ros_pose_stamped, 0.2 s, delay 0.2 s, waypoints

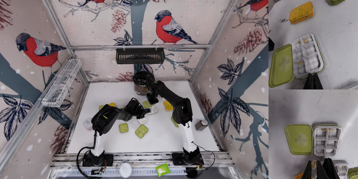R 406 -90 84, 6 4 -100, -94 -35 -7, 7. L 347 -48 26, 30 -77 -57, -92 -7 -39, 2. Camera -118 50 887, 65 0 -76, -1 -100 -1
right_pose: {position: {x: 0.4055, y: -0.0901, z: 0.0841}, orientation: {x: -0.820, y: 0.571, z: -0.011, w: 0.033}}
right_gripper: {position: 0.0074}
left_pose: {position: {x: 0.3470, y: -0.0481, z: 0.0263}, orientation: {x: 0.589, y: -0.661, z: 0.435, w: 0.161}}
left_gripper: {position: 0.0022}

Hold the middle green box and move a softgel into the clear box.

right_pose: {position: {x: 0.4056, y: -0.0901, z: 0.0839}, orientation: {x: -0.820, y: 0.571, z: -0.009, w: 0.029}}
right_gripper: {position: 0.0020}
left_pose: {position: {x: 0.3530, y: -0.0522, z: 0.0583}, orientation: {x: 0.571, y: -0.657, z: 0.467, w: 0.158}}
left_gripper: {position: 0.0178}
